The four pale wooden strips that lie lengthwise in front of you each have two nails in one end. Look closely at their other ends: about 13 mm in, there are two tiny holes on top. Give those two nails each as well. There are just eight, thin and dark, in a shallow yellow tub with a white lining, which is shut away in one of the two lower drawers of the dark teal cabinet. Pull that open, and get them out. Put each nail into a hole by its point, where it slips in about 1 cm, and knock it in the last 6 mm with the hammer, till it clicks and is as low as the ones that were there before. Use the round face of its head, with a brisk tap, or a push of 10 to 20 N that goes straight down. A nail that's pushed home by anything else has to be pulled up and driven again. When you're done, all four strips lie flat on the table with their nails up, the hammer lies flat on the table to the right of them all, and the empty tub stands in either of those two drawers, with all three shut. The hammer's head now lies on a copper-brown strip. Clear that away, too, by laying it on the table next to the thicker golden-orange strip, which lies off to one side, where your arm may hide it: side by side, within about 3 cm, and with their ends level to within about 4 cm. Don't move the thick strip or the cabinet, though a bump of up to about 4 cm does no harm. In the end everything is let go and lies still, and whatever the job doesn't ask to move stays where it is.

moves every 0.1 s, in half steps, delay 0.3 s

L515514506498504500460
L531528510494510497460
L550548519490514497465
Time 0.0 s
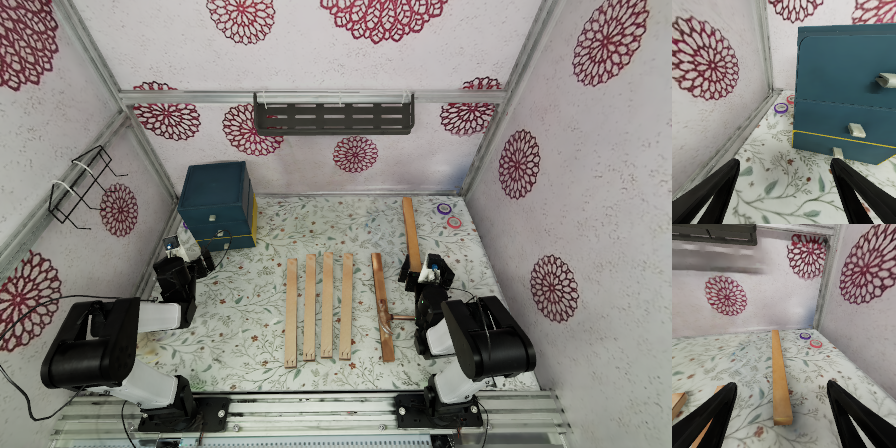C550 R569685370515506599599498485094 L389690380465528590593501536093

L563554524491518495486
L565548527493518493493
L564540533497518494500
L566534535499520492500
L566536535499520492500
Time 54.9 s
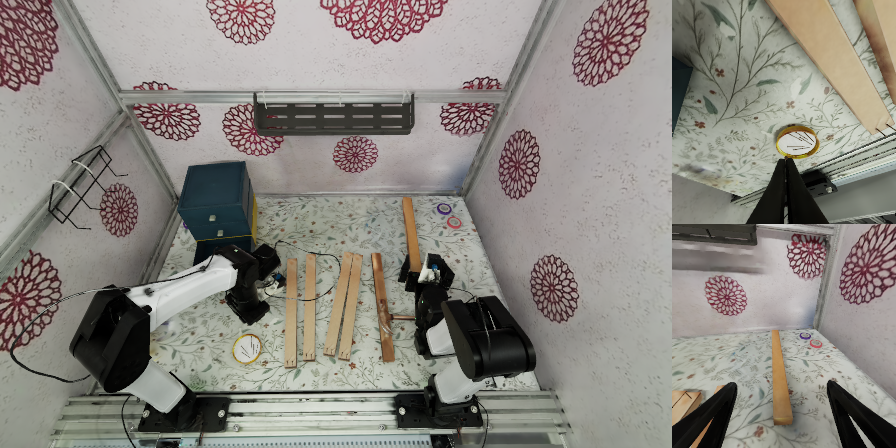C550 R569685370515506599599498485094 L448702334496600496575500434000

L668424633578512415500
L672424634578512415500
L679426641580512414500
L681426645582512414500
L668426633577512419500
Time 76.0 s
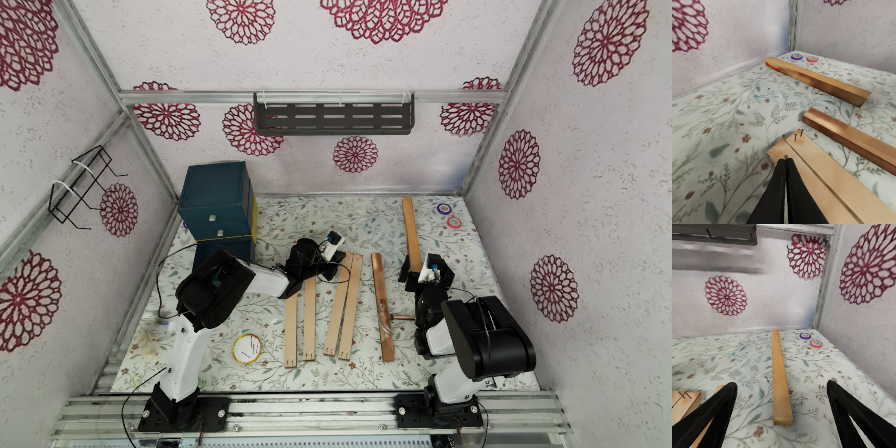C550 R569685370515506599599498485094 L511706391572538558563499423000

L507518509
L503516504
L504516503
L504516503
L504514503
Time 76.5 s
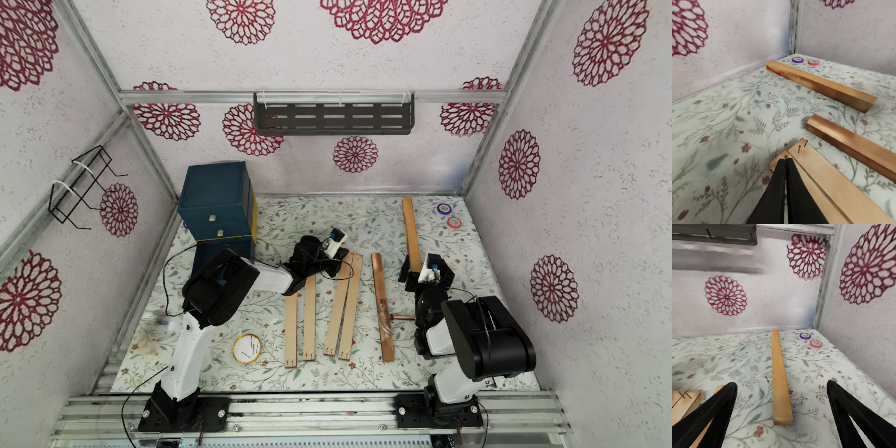C550 R569685370515506599599498485094 L513707394572536559563499423000

L502516498
L499514496
L499514496
L499514496
L499514496
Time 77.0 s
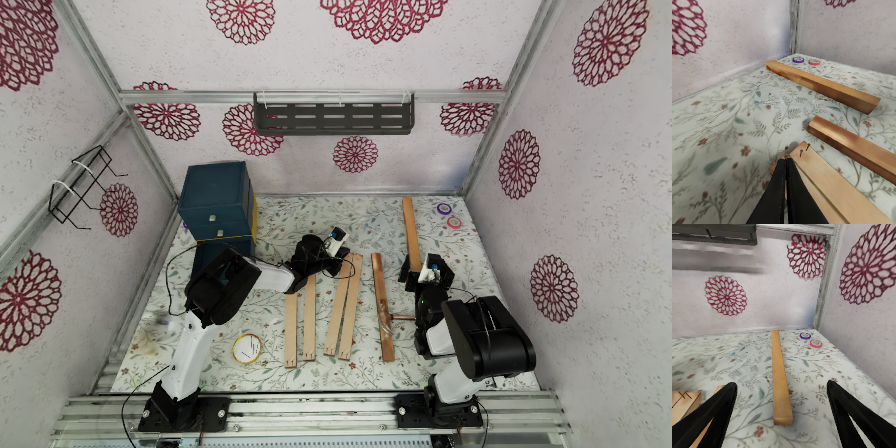C550 R569685370515506599599498485094 L514707395572537559563499423000

L499512496
L500508498
L500504498
hold
hold
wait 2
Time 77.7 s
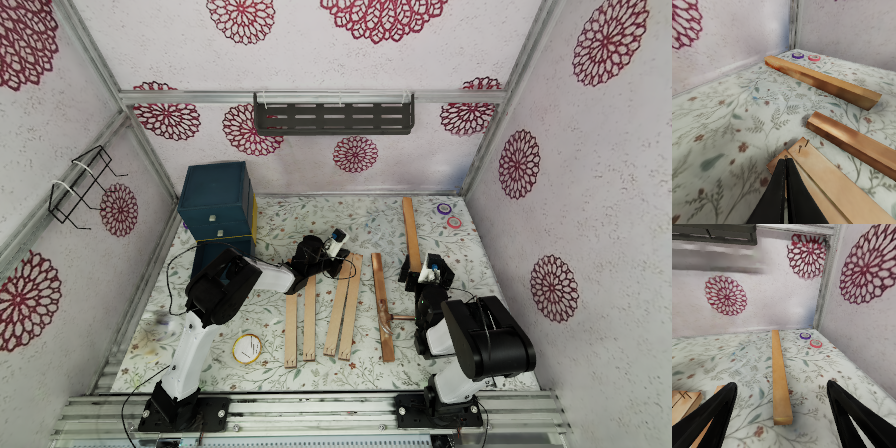C550 R569685370515506599599498485094 L514709394572539558563498423000

L501500504
L503502504
L507502507
L507502505
L507502505
L506502503
L504504503
L502508502
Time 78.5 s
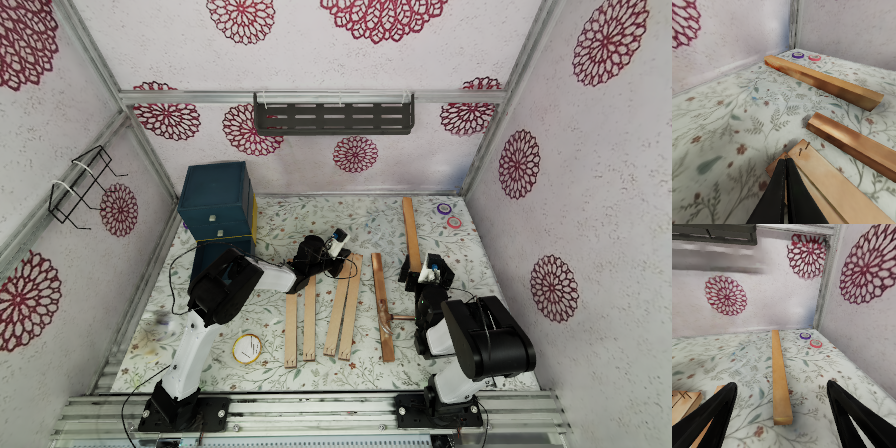C550 R569685370515506599599498485094 L515709395572539558563498423000

L502508502
L502510502
L502512502
L502514500
L502508502
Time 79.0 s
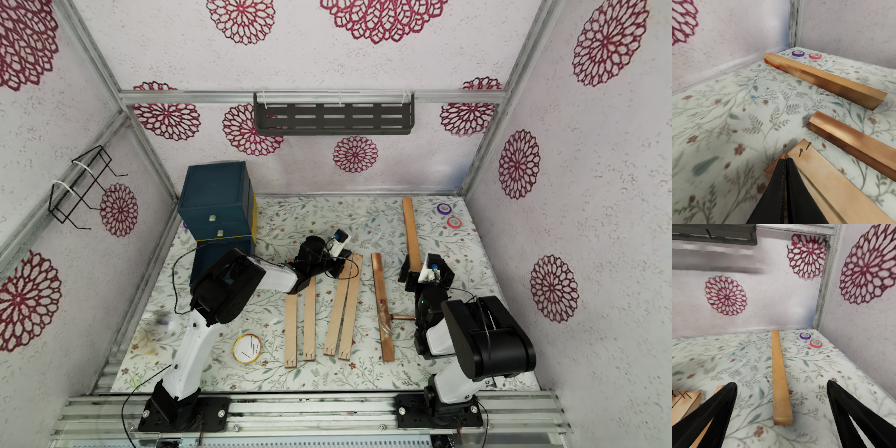C550 R569685370515506599599498485094 L516711395572539558563498423000

L500500500500500500500
hold
hold
hold
L500500500500500500514
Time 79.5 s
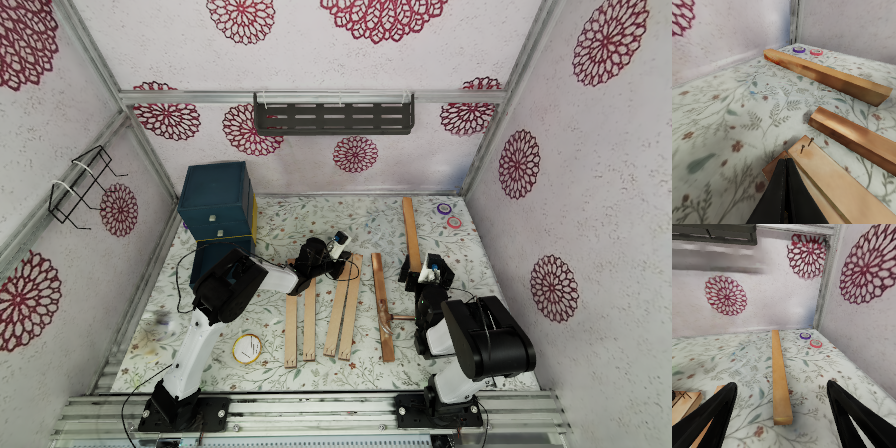C550 R569685370515506599599498485094 L516713395571540558564498423000

L500500500500500500508
L500500500500500500505
hold
hold
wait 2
L493494495
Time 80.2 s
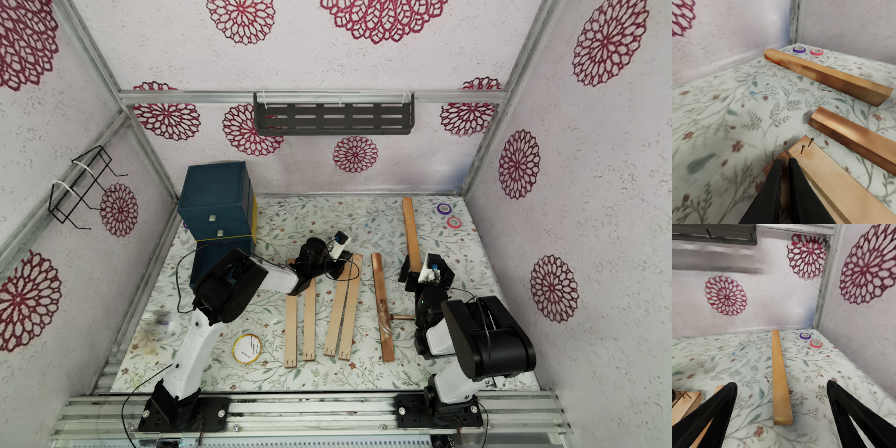C550 R569685370515506599599498485094 L516713395571540558564498423007

L485488488
L480474483
L473458478
L467438473496498499500
L465420471496496497500
L450422451481480493500
L430436434465464493500
L405464413442444492500
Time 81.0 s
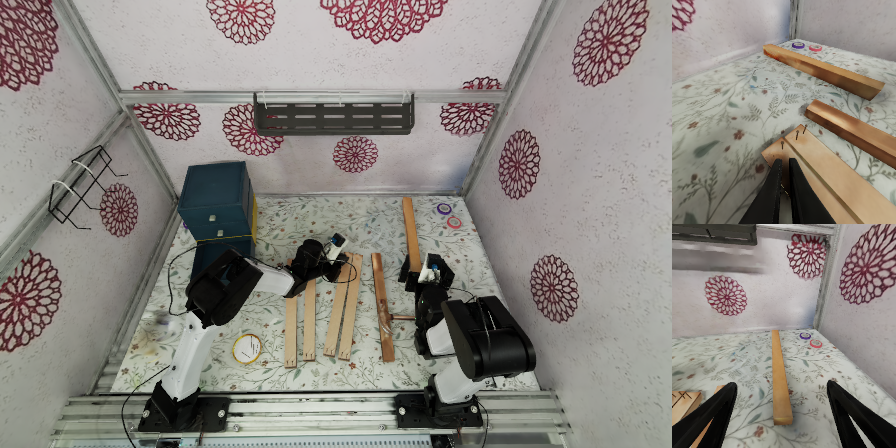C550 R569685370515506599599498485094 L512712391570543557564497423007

L395482397430434493500
L384496388420426494500
L376506385416420495500
L371512380412418496500
L365522373409418498500
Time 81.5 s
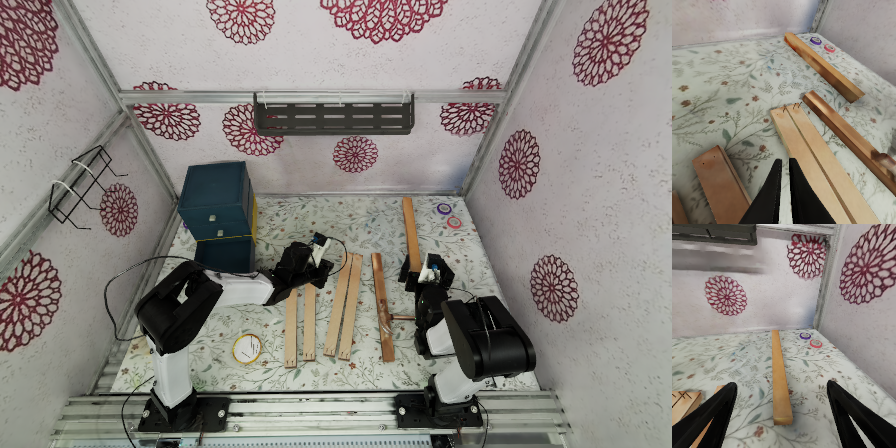C550 R569685370515506599599498485094 L498703376558557559580476444007

L364526365407418500500
L361528359405418502500
L362526355403418501500
L360524350403418499500
L363522345401420499500
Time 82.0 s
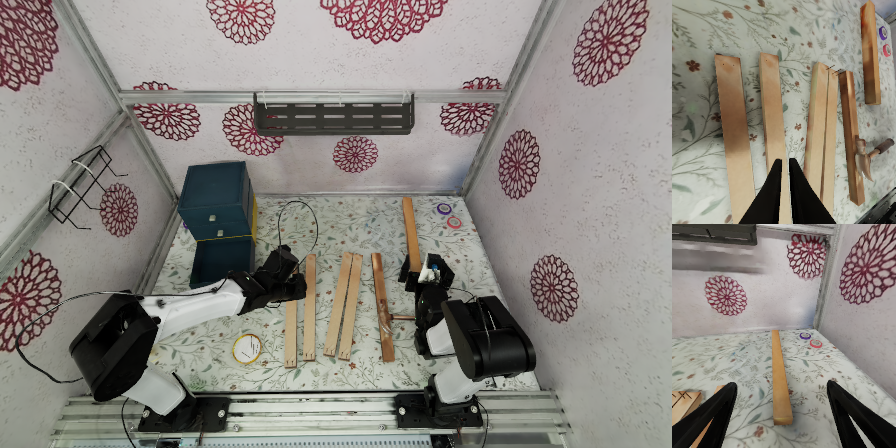C550 R569685370515506599599498485094 L477702355537581545591458502007

L370520338402422497500
L381514343406428496500
L393512347410434494500
L426520375430452495500
L453530401446468497500
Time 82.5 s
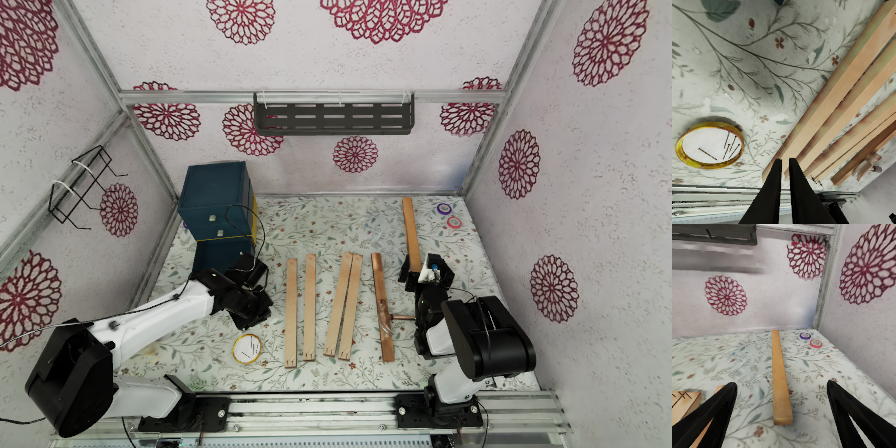C550 R569685370515506599599498485094 L453704332525596512572473564007

L479542431466484498500
L490550454478492497500
L494538469486494498500
L496520481492496497500
L498504488494496497500
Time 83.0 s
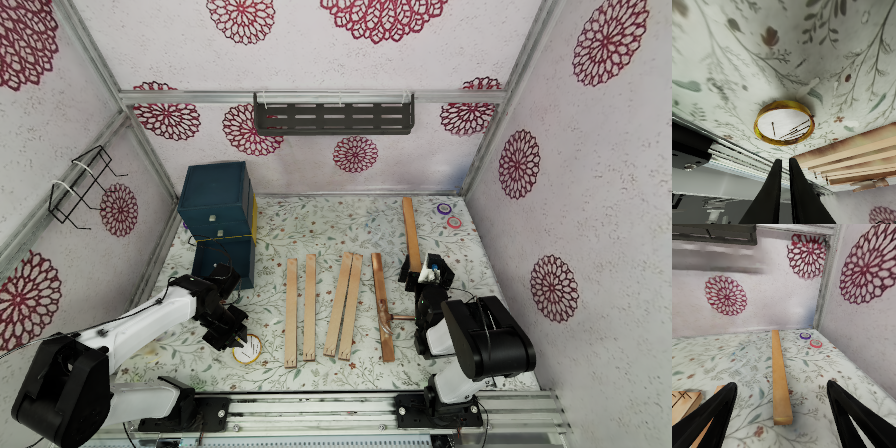C550 R569685370515506599599498485094 L441710315527596487552497585007

L496502485494496497500
L494502481492496499500
L495502479492496499500
L495502479492498499500
L496500483494498499500
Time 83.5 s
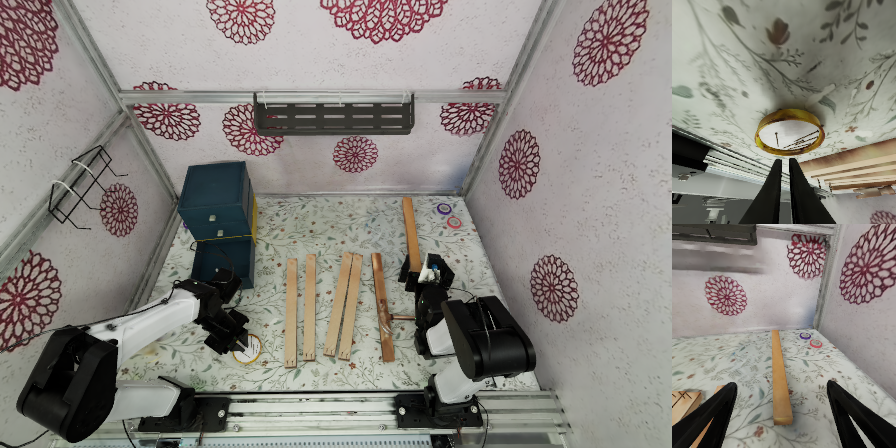C550 R569685370515506599599498485094 L441713315528595486551498586007

L497498490
L499496494
L499498496
hold
hold
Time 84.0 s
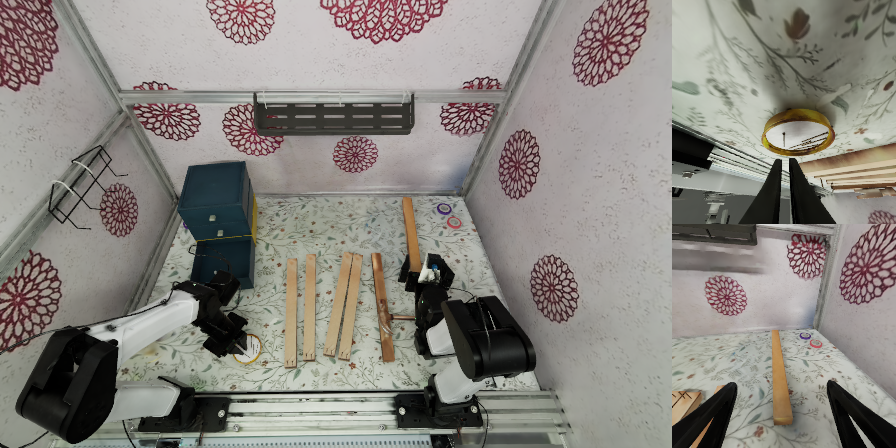C550 R569685370515506599599498485094 L441714313528594484550500587007

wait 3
L500510502
L500516502
L501522504
L503520508
L503520510
L503520510
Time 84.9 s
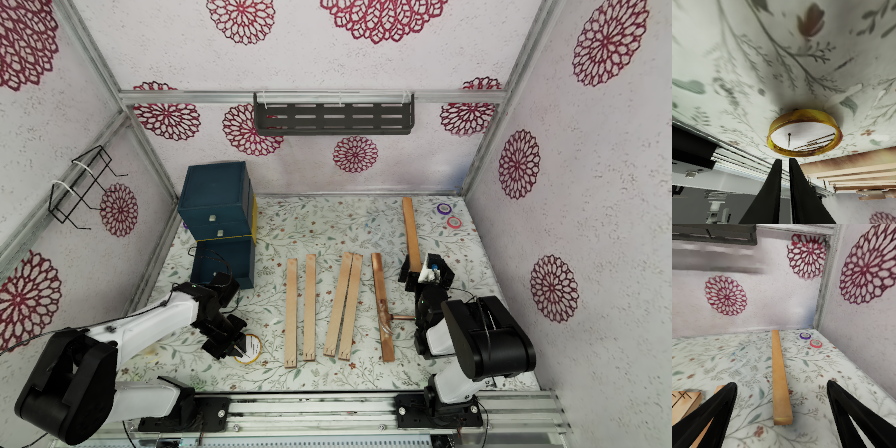C550 R569685370515506599599498485094 L440714311528594482550501587007

L503522508
L503520508
L503514508
L503510510
L503508508
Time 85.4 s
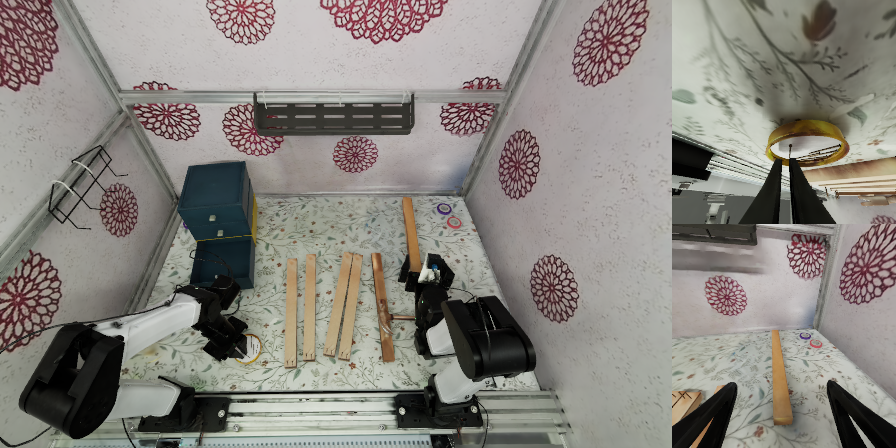C550 R569685370515506599599498485094 L440717311528594482550501587007

L503506506
L501506506
L501506506
L501506504
L501502504
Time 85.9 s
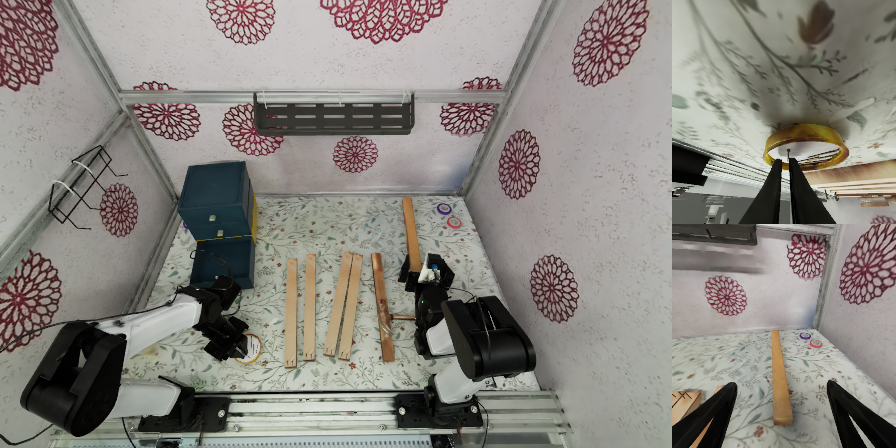C550 R569685370515506599599498485094 L440718312528594483550501587007

hold
hold
hold
L500506500
L500512500
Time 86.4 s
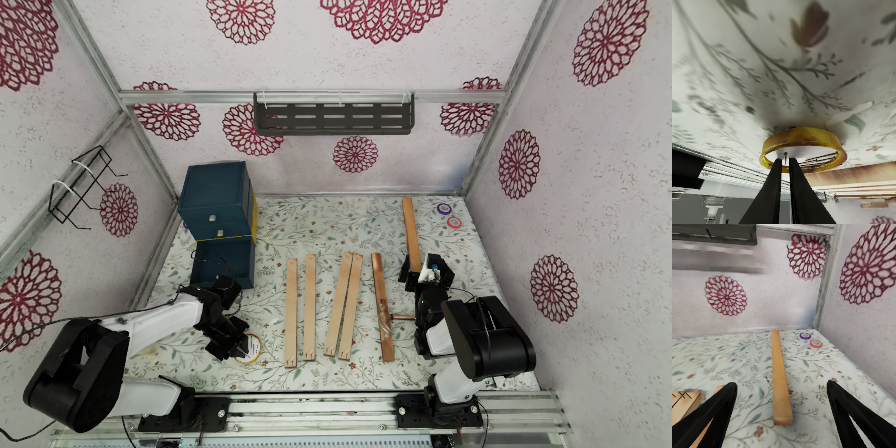C550 R569685370515506599599498485094 L441719312528594483550500587007

L500510500
L500506500
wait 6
L500504500500500502494
L500502500500500502494
L498504498
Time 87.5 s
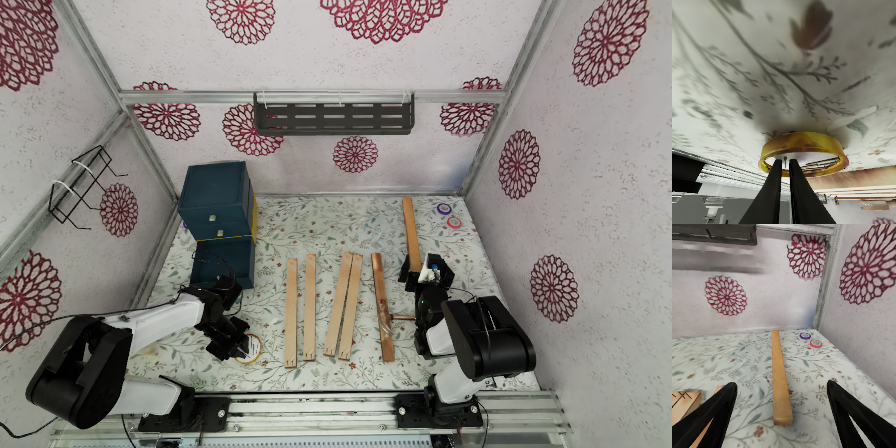C550 R569685370515506599599498485094 L441720312528594483550501587007

L496504497
L496504499
L496504499
L496504499
L496504497
L496504499
L496478499
L496454499
L498426502502502502500
L501404506506504503500
L517406522524518505500
L530418534537530509500
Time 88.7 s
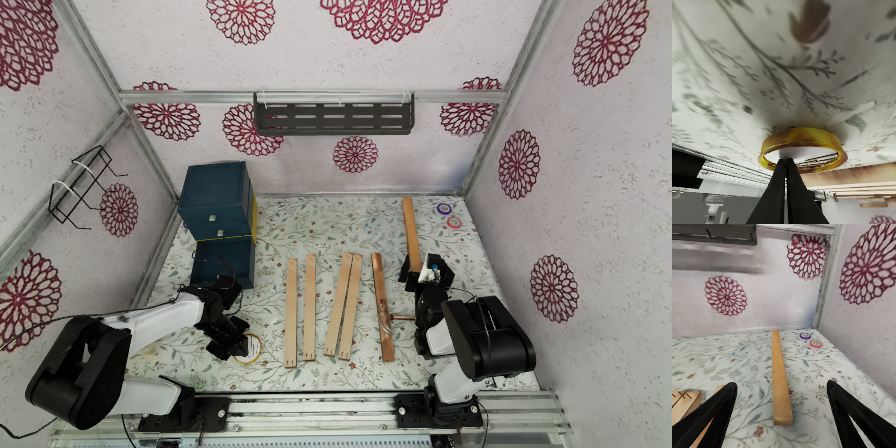C550 R569685370515506599599498485094 L441718313529594483550500587000

L552428561561548512500
L564430593581560513500
L579426621599570511500
L584420640612574509500
L593418651618576507500
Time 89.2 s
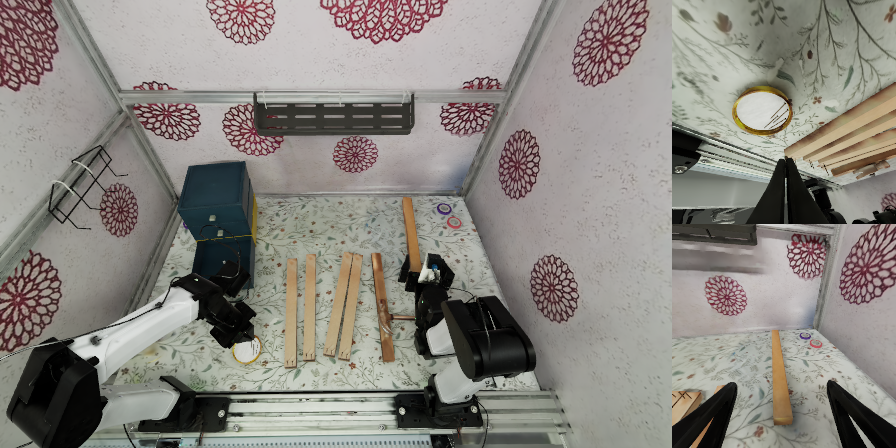C550 R569685370515506599599498485094 L449704320527596498564484575000

L602416661622578506500
L613422668624580506500
L619430671626580507500
L627438670628582505500
L635432671631584503500
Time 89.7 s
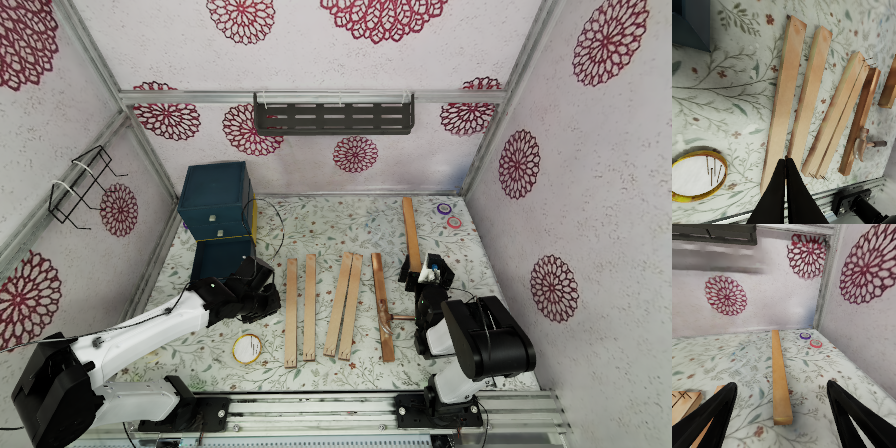C550 R569685370515506599599498485094 L465695343533586540589458518000

L638422665629584499500
L634410659628582495500
L620404631608568490500
L602408600590554488500
L576436565562536492500
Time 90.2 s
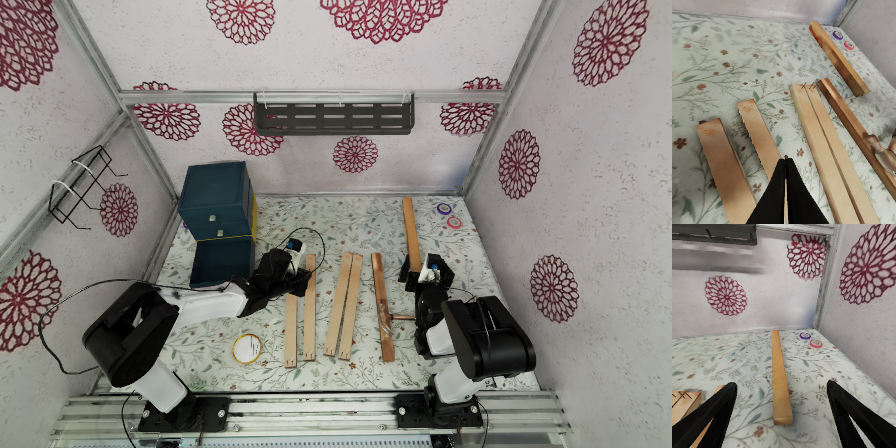C550 R569685370515506599599498485094 L486701371554559560583474451000

L560470548541524495500
L547500539526514499500
L542516536516508500500
L537510529514506500500
L531498528512504498500
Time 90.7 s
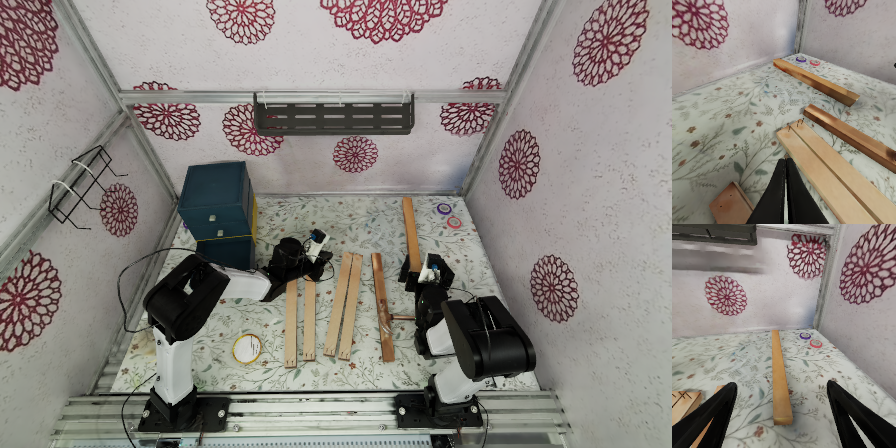C550 R569685370515506599599498485094 L501700386570540559567494426000

L529488526514504498500
L529486524514504498500
L526480520515504496500
L522474515513504496500
L522466515513502494500
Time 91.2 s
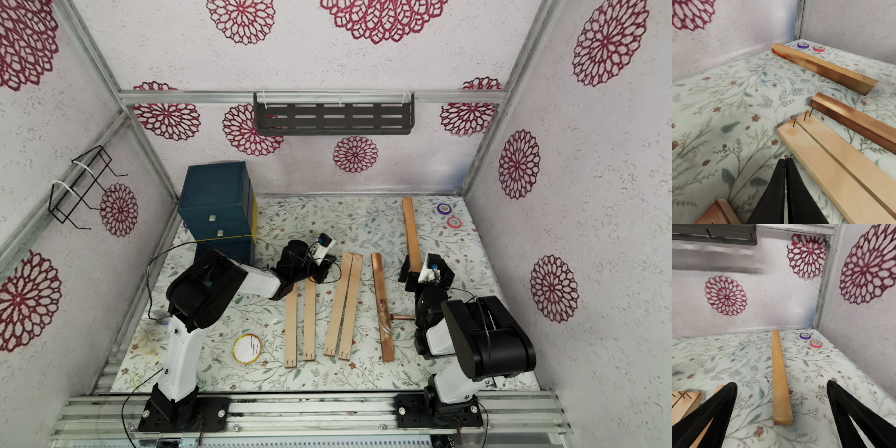C550 R569685370515506599599498485094 L503710389569543558566495425000

L522460515515502494500
L520462515515502494500
L520462515515502494500
L516466514513502496500
L511476511508502497500
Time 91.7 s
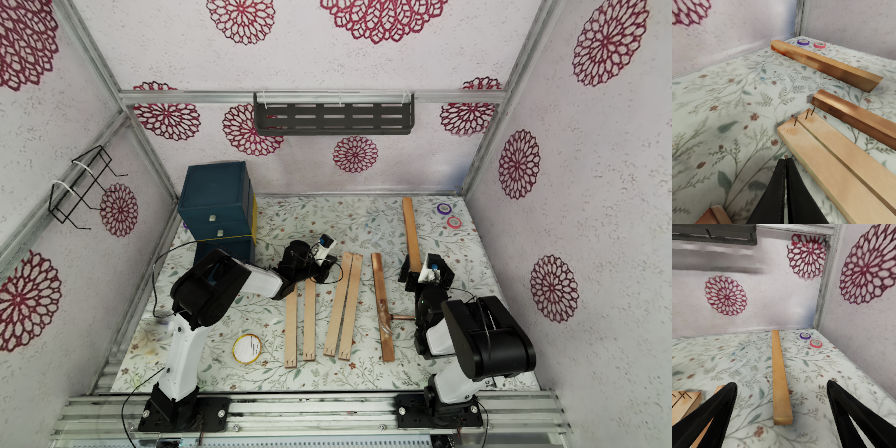C550 R569685370515506599599498485094 L504712390569544557565496424000

L503488506
hold
hold
hold
L505502505
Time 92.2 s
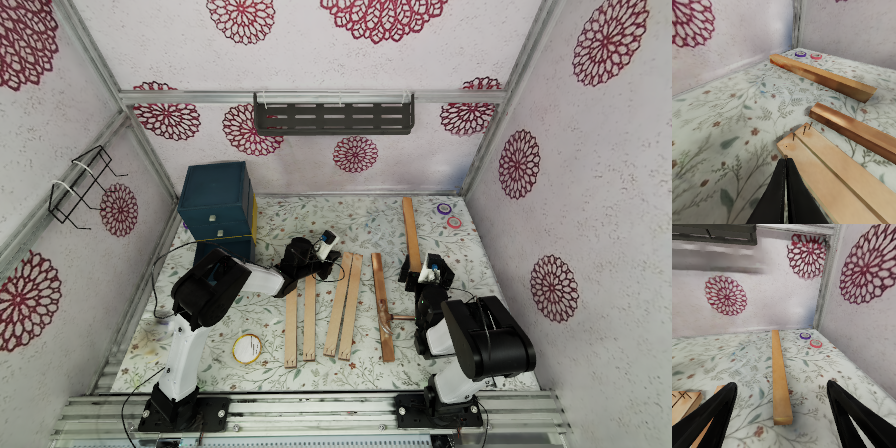C550 R569685370515506599599498485094 L507707391571539559564499423000

L511504508
L515506510
L515512508
L514516504
L512518504
L510518503
L507518505
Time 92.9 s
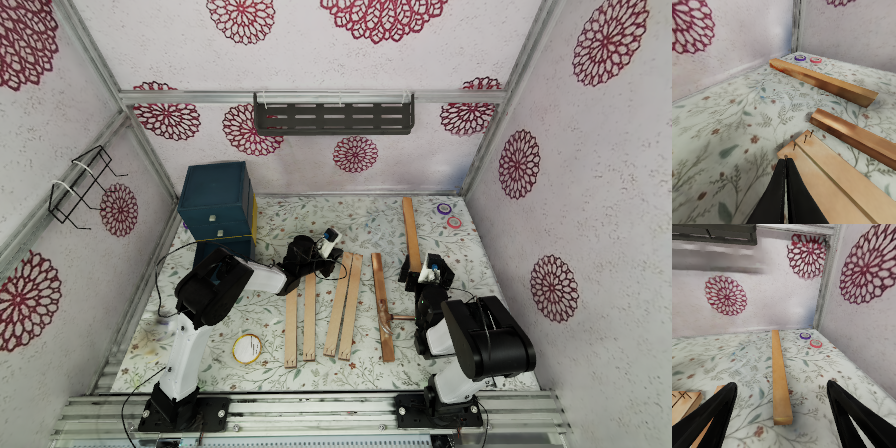C550 R569685370515506599599498485094 L509706393572537559564500423000

L504518503494498503500
L500518498494498503500
L499518496494498503500
L499516496494498503500
L499516496494498503500
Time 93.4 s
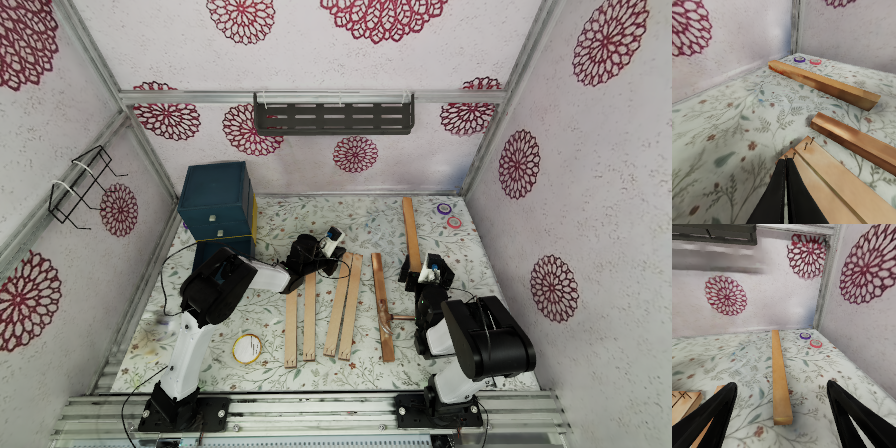C550 R569685370515506599599498485094 L511706395572536559563500423000

L499516496494498503500
L499514496
L498510498
L498506500
hold
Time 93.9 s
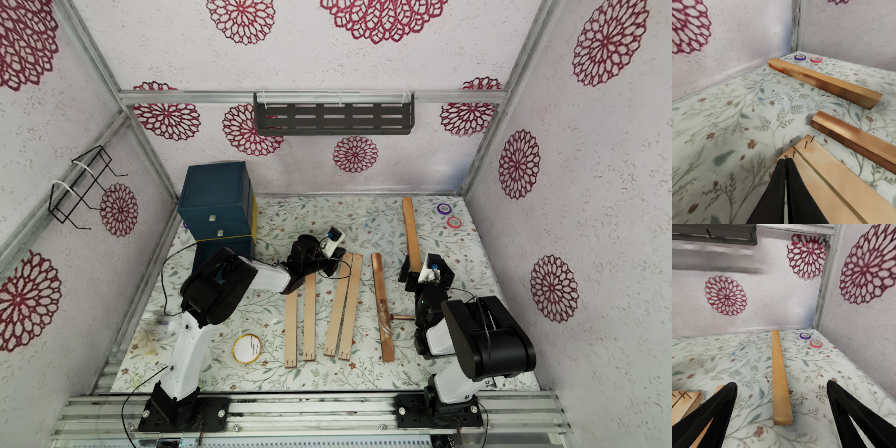C550 R569685370515506599599498485094 L511708395571538559564500423000

hold
hold
hold
hold
L504498503
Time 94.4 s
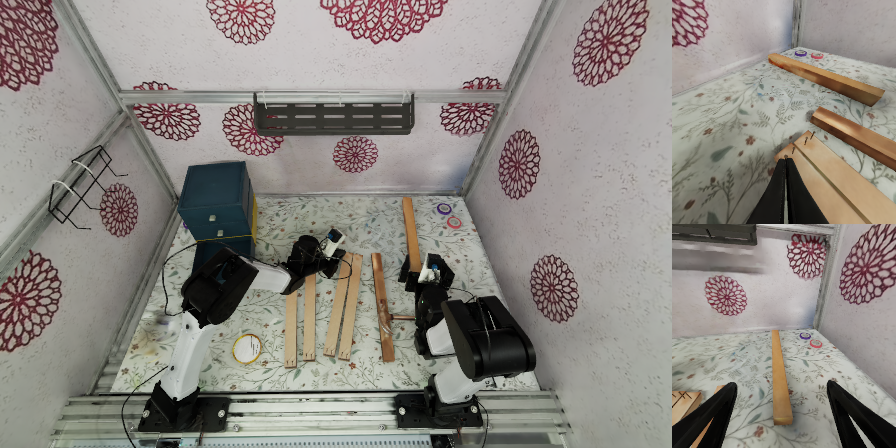C550 R569685370515506599599498485094 L511709394571539559564499423000

L505500505
L507502505
L508504503
L506506503
L506506501
L504508501
L502510498
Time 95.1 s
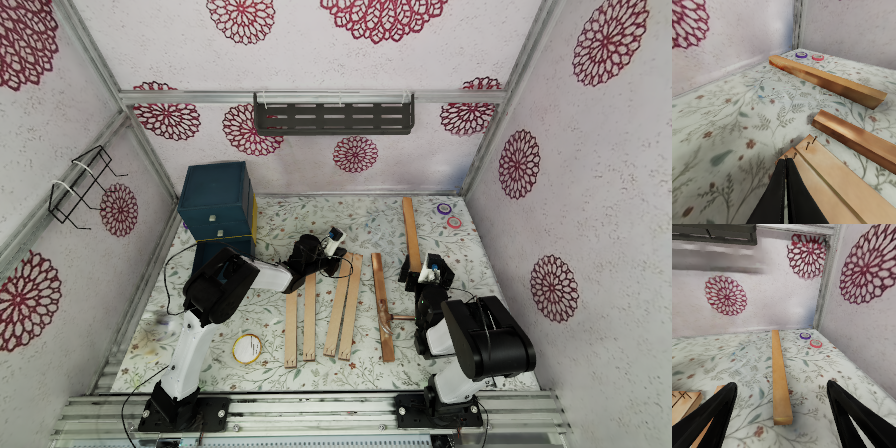C550 R569685370515506599599498485094 L512709396571539559564499423000

L502512498
L502512498
L502512498
L502514498
L502510500
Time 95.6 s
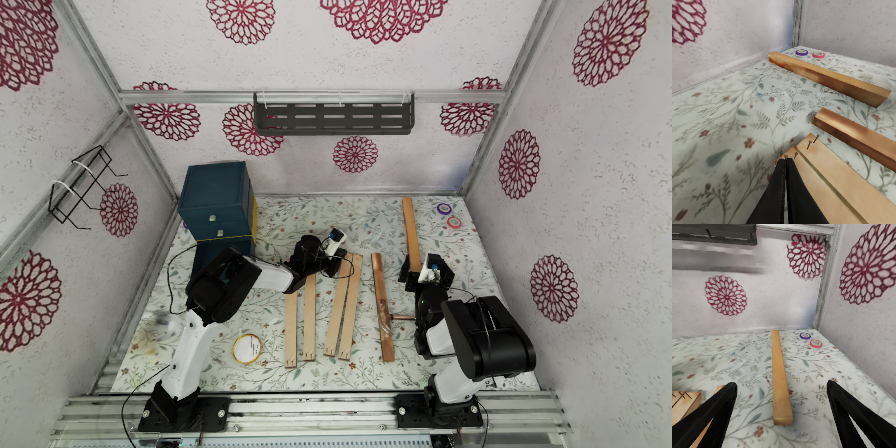C550 R569685370515506599599498485094 L512711396571540559564499423000

L502504500
L504496501
L504496501
L502496500
L502496500
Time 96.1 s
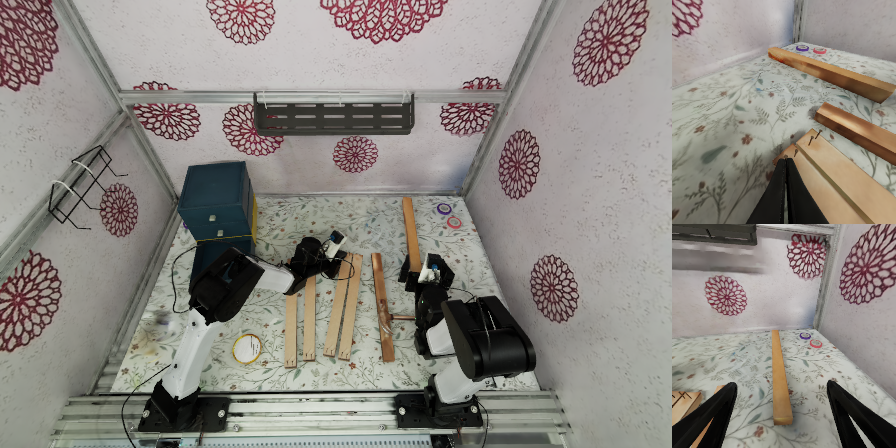C550 R569685370515506599599498485094 L512713396570540558564499424000

L502496500
L502496500
hold
hold
hold
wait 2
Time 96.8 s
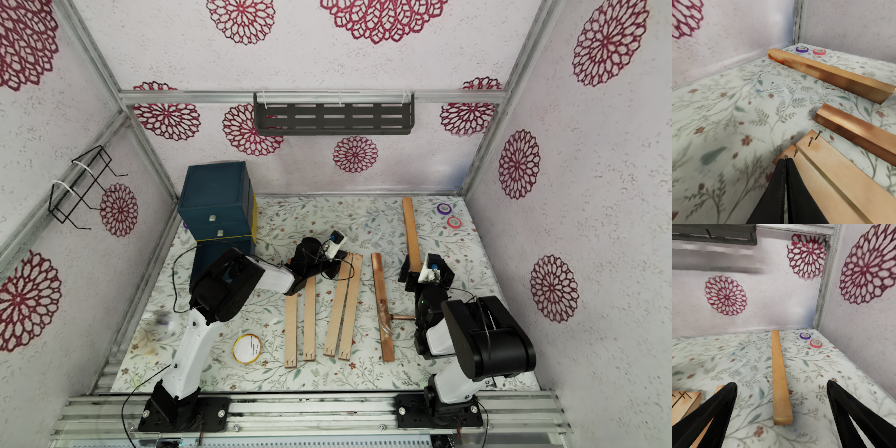C550 R569685370515506599599498485094 L512713396571540559564499423000

hold
hold
L500500500500500500514
L500500498500500500508
L500500498500500500505
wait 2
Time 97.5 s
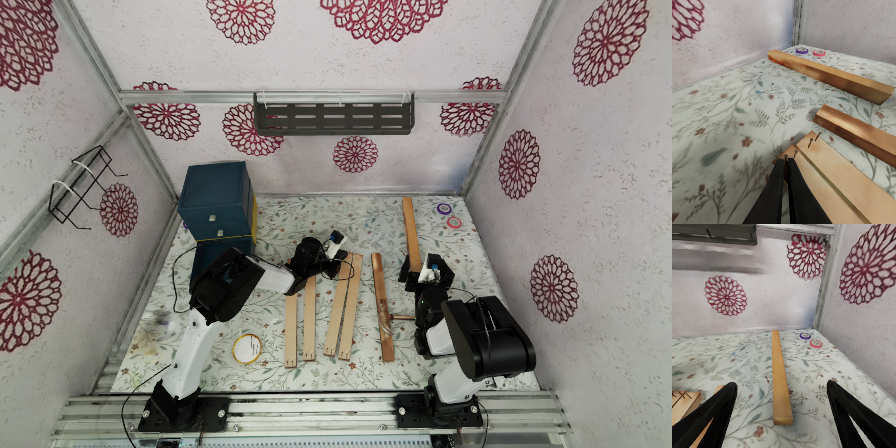C550 R569685370515506599599498485094 L512713396571539559564499423007

hold
L498504500
L491496493
L483490488
L478474483
L474454482
L469436478496498501500
L467416475496496501500
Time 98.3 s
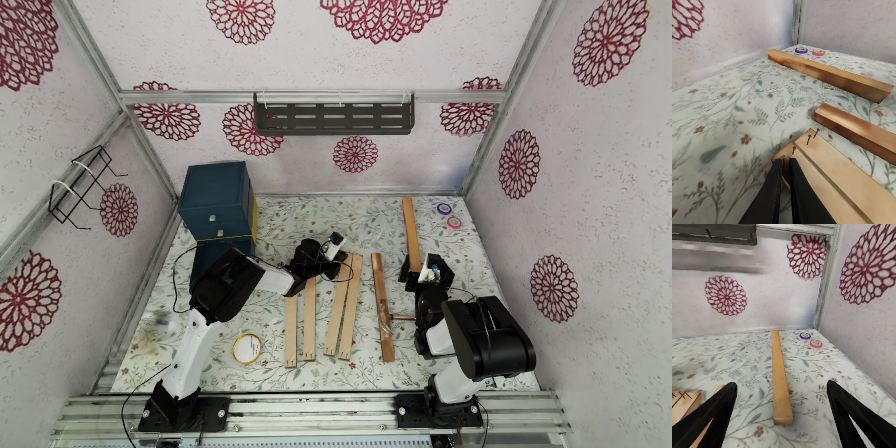C550 R569685370515506599599498485094 L512713395571539559564499423007

L447424455479486505500
L426446436460476513500
L401478410437464522500
L385502394422456528500
L373520376413450533500
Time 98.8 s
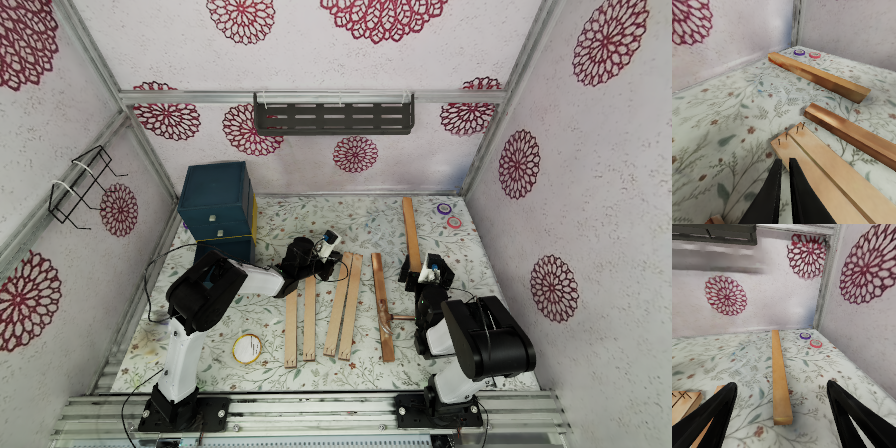C550 R569685370515506599599498485094 L504703387568545558567495426007

L367534363406448536500
L360540354402448538500
L356538350400446539500
L356524350402446538500
L356506352404446538500
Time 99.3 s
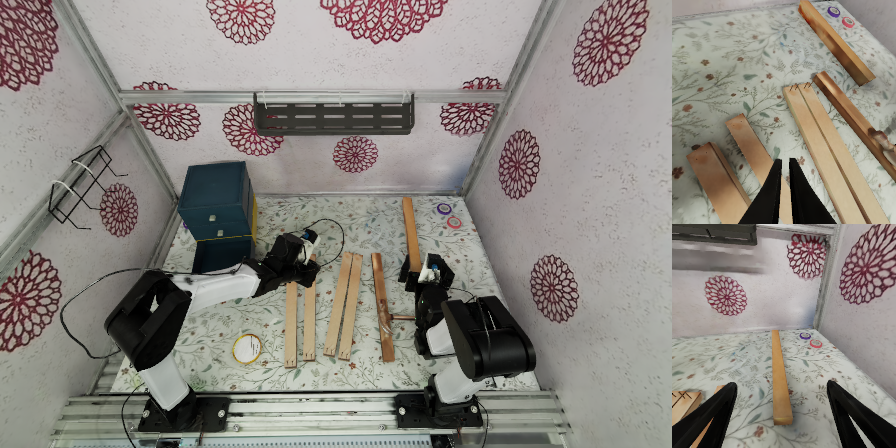C550 R569685370515506599599498485094 L487700370548573548584479449007

L354496350406444536500
L359492344405446534500
L371490344407450532500
L381484349411452529500
L411494377431464521500
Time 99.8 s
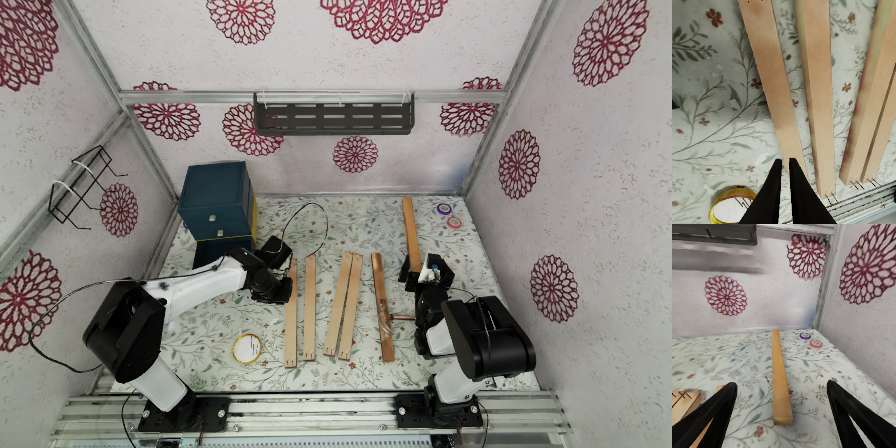C550 R569685370515506599599498485094 L463707347519598511598482490007

L436510401445474517500
L462530424460484511500
L475540444471490508500
L483528459479492505500
L488510472486494502500
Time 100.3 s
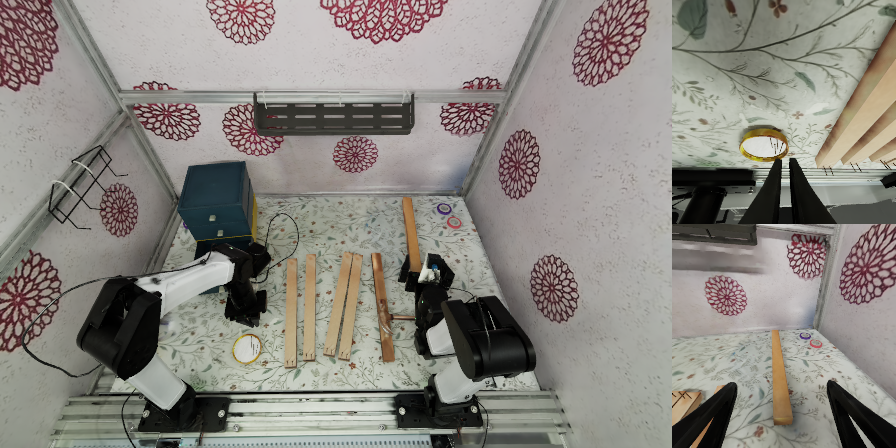C550 R569685370515506599599498485094 L446709329508597478598496517007

L491496479488494500500
L489492476488494502500
L487492474486496502500
L488492472485496504500
L488492472485496504500
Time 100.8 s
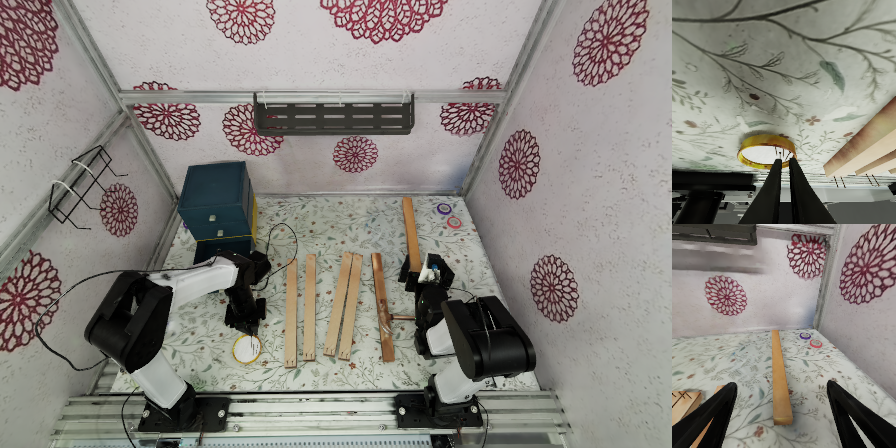C550 R569685370515506599599498485094 L445715326507596473598498519007

L489494474487498504500
L490494481492498503500
L494498487494498501500
L497498494
hold
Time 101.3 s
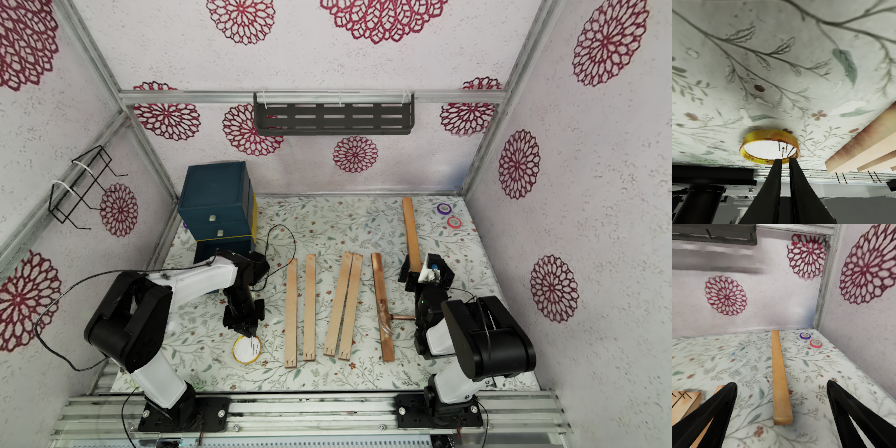C550 R569685370515506599599498485094 L444714324507595469598500521007

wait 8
L498508500
L496516499
L496520497
L496518499
L500520502
